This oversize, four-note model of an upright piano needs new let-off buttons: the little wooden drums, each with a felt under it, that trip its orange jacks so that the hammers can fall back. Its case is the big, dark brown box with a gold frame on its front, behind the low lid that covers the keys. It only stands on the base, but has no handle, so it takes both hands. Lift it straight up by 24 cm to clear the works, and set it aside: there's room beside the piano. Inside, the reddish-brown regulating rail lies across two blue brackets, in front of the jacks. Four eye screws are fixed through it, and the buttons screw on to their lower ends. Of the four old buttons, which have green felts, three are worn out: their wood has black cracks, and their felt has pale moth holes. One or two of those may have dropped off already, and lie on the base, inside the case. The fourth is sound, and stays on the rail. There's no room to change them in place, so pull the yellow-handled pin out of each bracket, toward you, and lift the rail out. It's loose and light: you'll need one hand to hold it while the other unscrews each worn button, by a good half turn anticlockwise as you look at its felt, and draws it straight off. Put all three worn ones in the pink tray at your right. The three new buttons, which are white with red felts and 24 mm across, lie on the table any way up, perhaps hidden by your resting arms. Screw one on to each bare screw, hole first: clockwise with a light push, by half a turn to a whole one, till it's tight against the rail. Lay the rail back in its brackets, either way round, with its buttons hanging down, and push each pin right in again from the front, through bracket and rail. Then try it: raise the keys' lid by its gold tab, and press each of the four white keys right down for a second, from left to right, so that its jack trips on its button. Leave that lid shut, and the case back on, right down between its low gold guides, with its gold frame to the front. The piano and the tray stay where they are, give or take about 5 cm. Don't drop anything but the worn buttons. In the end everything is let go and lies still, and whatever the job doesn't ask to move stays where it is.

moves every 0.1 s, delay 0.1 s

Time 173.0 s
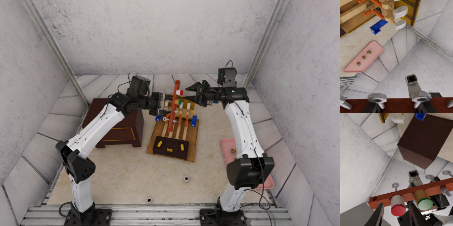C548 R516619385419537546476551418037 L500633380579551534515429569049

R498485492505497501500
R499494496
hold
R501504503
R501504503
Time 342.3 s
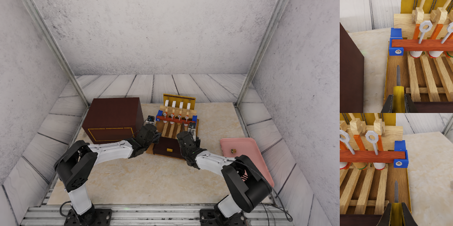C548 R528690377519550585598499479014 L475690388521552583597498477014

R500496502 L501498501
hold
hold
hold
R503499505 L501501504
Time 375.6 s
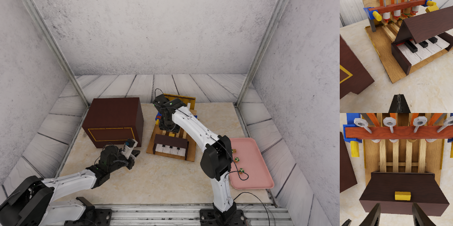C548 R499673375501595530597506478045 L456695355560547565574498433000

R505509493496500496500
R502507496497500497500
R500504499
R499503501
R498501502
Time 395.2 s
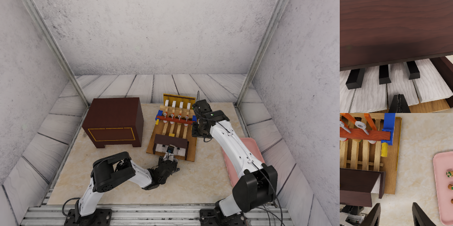C548 R537668364503592540599502487045 L502710362533533589593503464000

L504510502497501498500
L503510501
L502510500
L501510500
L501510500
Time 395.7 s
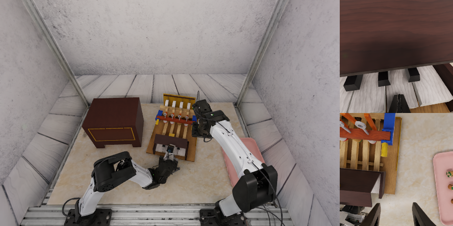C548 R537668364503592540599502487045 L502710362533532589594501465000

L502510499
L501510499
L501510499
L500509498
L500509498498501502500
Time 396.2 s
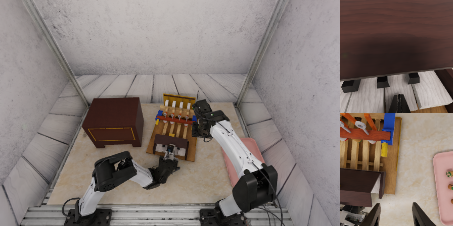C548 R537668364503592540599502487045 L503710363534531589594498465000

L500509497498501503500
L500509497498501503500
L499509497498502503500
L499509497498501503500
L499509497498501503500
L499509497498501503500
L499509497498502503500
L499509497498502503500
L499509497498501503500
L499509497498502503500
L499484495504501501500
L498459494510501499500
L498461494509501499500
L499463495508501498500
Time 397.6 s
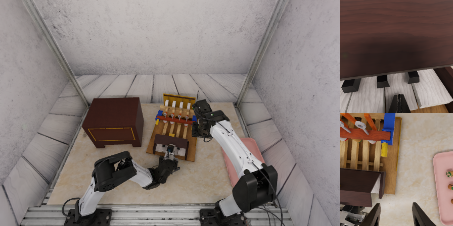C548 R537668364503592540599502487045 L501710362534532588593502464000

L503463499508500495500
L504465499507499494500
L519465496507499493500
L534464494507499492500
L545466492506499492500
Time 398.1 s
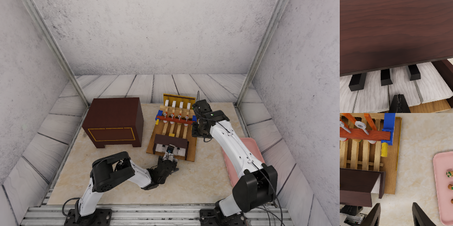C548 R537668364503592540599502487045 L504707361534531589593504463000

L536473494505499493500
L516485497504497496500
L502492500503496498500
L500497503501496497500
L502502503500496496500
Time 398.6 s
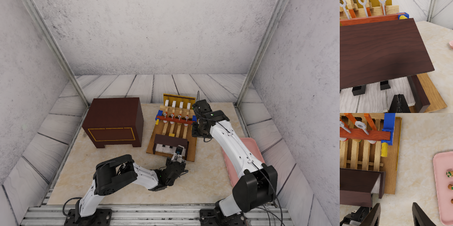C548 R537668364503592540599502487045 L512705358537529588592505461000

L503499504500497495500
L504500504500497495500
L504499505500497494500
L505502505499497495500
L504500505500498496500
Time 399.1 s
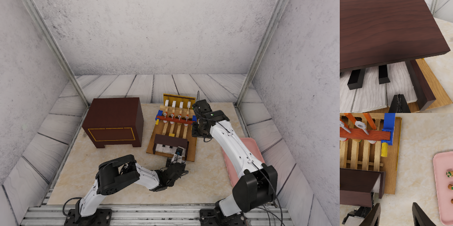C548 R537668364503592540599502487045 L512710358535533588592504462000

L503499504500498496500
L503501504499499497500
L503504504499499497500
L503507504
L502510503498499499500
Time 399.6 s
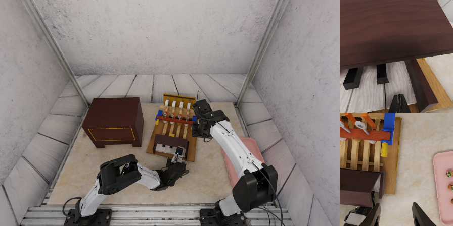C548 R537668364503592540599502487045 L513710359535533588593501463000

L501511502
L499511502
L499511501
L498511501
L498511501
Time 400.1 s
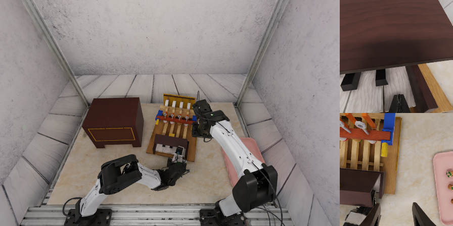C548 R537668364503592540599502487045 L514710359535532588593500464000

L498511501
L498511501
L498511500498500502500
L497510499498500503500
L497509499498501503500
L497509499498501503500
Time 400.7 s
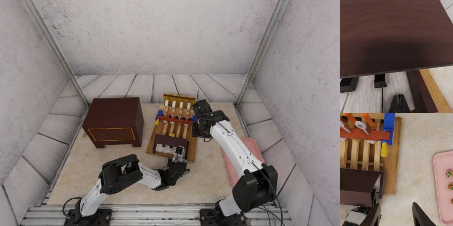C548 R537668364503592540599502487045 L514710360535531589593498464000

L497509499498501503500
L497509499498501503500
L497509499498501503500
L497509499498501503500
L497509499498501503500
L497509498498501503500
L497509499498501503500
L497509499498501504500
L497509499498501503500
L497494498502501502500
L497479497505501501500
L496464496508500500500
L496462496509500500500
L497463496508500498500
L501463498507499496500
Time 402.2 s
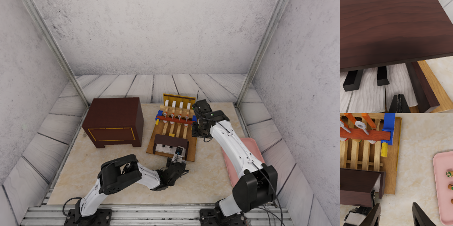C548 R537668364503592540599502487045 L513710359535531588592503462000

L497460484505499494500
L493458471504500494500
L487456461503500494500
L495453468504499491500
R488502502499500500500 L487448484504500488500
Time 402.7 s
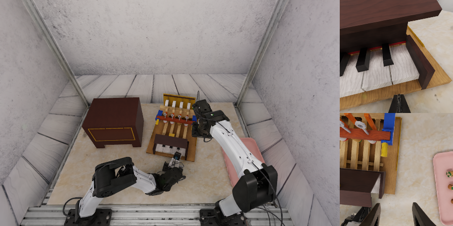C548 R537668364503592540599502487046 L507711349536537586590510458000

R477504504498501500500 L475447497504502487500
R467505506497502501500 L463449501503505488500
R472502505499503501500 L477449504504505486500
R475500505499504501500 L484447504505507485500
R475500505499505500500 L485448504505510485500
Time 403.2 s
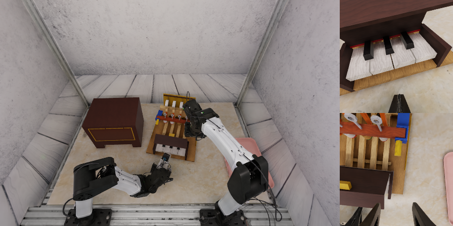C548 R527671366503593537599502487046 L492708348538543582588509454000

R469501507498505500500 L475449504505511486500
R474502504498504500500 L484448506507509485500
R475503503498505500500 L487448505507510485500
R475502503498505500500 L485450504507512486500
R469502505498505500500 L475451505507513488500
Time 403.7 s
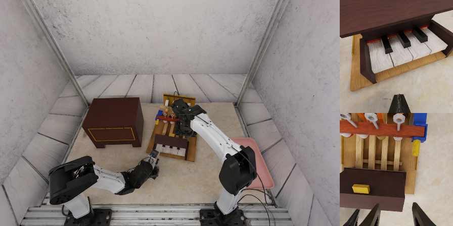C548 R516672369503594534599502484046 L477706349546548574584504445000

R475503503498504500500 L483452505508511489500
R476504502497505499500 L485454502509510490500
R475503502497505499500 L482457501509509491500
R469503504497505499500 L472459501509508492500
R475504500497504499500 L479459503510506492500
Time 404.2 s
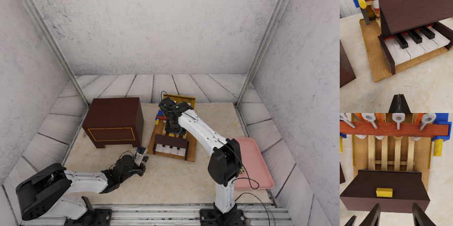C548 R503674372503595532598503481046 L462701350552549569580498440000

R488504497498503499500 L480459502511503493500
R499501496499503498500 L477460501512500495500
R503499497 L468459502513496495500
R502499498 L475460504513495495500
R502499498 L474462503513493496500
